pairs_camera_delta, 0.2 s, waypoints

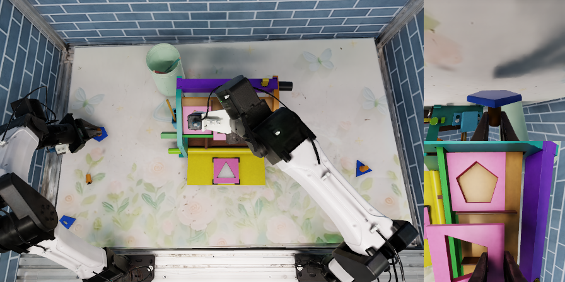R 44 -65 666, -22 -24 95, -1 -97 -25, 17. L -368 -32 855, 50 -11 86, -48 -86 17, 13. Camera 868, -2 -26 -97

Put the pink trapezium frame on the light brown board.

R: position x=-4 y=-11 z=+1 rotation rx=+2.1 ry=-1.5 rz=+0.5 grip=-17 | L: position x=+4 y=+5 z=+8 rotation rx=-1.6 ry=+1.7 rz=-1.4 grip=-13
